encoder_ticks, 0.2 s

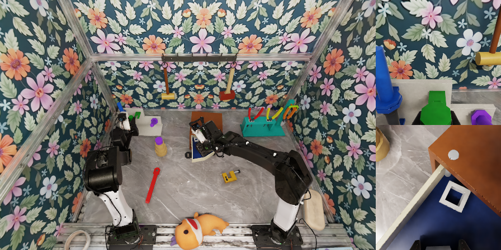R joints 42 107 83 -31 2 3, 369 8 127, 45 35 -82, 62 -78 0, 33. L joints 13 108 47 62 15 -1, 506 372 184, 100 -5 0, -5 -100 0, 22. Camera -119 66 889, 64 1 -77, 0 -100 -1
2520,3262,2991,1698,2071,2078,33,2195,3271,2579,2752,2217,2034,22

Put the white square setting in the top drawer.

2520,3261,2996,1691,2071,2078,33,2184,3309,2640,2723,2207,2032,0
